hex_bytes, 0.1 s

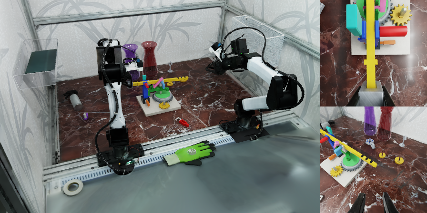R 249 641 1193, -73 46 51, 58 0 82, 25. L -159 714 1153, 39 91 16, 33 2 -94, 26. Camera 861, 0 60 80, 100 0 0

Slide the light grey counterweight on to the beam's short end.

800800800800800800B898057FD7FF800800800FFF
